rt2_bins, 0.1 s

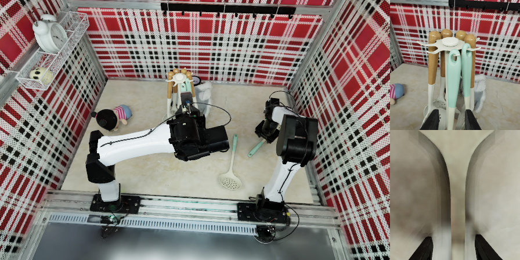R 359 -361 17, 9 -10 -99, -67 -74 1, 43. L 243 17 364, 97 20 -15, 20 -98 2, 30. Camera -196 -35 885, 56 3 -83, 6 -100 1

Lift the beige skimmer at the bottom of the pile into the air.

0 128 128 128 128 128 128 139 128 128 128 128 128 128 174
